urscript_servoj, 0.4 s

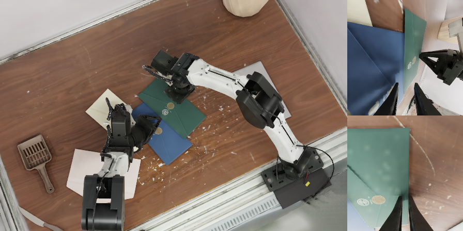R joints 30 129 102 -58 4 9, 385 -89 16, 3 -1 -100, 35 -94 2, 13. L joints -28 104 46 13 34 -62, 326 32 36, 25 -76 -60, 23 -56 80, 32. Camera -50 149 1398, 26 -13 -96, -43 -90 0
servoj([0.5224, 2.2503, 1.7858, -1.0174, 0.0671, 0.1585]) # right
rq_move(219) # right
servoj([-0.4829, 1.8210, 0.7971, 0.2258, 0.5888, -1.0836]) # left
rq_move(165) # left

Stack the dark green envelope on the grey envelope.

servoj([0.5111, 2.2567, 1.7764, -1.0177, 0.0621, 0.1381]) # right
rq_move(255) # right
servoj([-0.4941, 1.8363, 0.8264, 0.2602, 0.5778, -1.0968]) # left
rq_move(162) # left
